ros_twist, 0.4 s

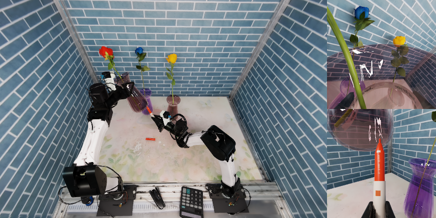R 380 109 200, 52 84 16, 85 -53 0, 14. L 439 243 413, 87 -48 -6, -39 -77 51, 70. Camera -125 65 888, 64 -2 -77, -1 -100 1

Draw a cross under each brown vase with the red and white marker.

right_twist: {linear: {x: -0.007, y: 0.011, z: 0.042}, angular: {x: 0.01, y: 0.00, z: 0.00}}
right_gripper: {position: 0.000}
left_twist: {linear: {x: -0.002, y: 0.001, z: 0.001}, angular: {x: 0.00, y: 0.00, z: 0.00}}
left_gripper: {position: 0.029}
